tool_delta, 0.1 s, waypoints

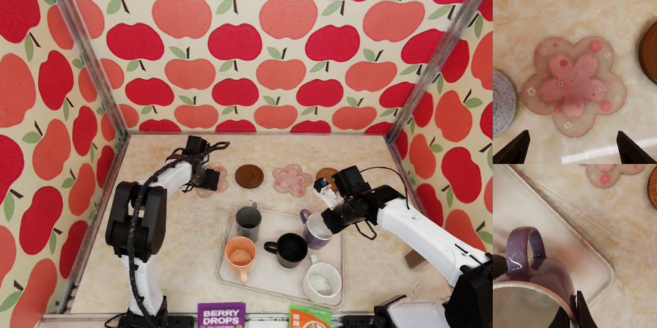R 261 760 401, -18 94 29, 85 -1 53, 8. L -134 815 577, 8 90 43, 98 0 -19, 84. Camera 879, 2 78 63, 100 -2 0

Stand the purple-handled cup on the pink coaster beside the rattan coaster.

R564532525500500500492 L499500501500500500501
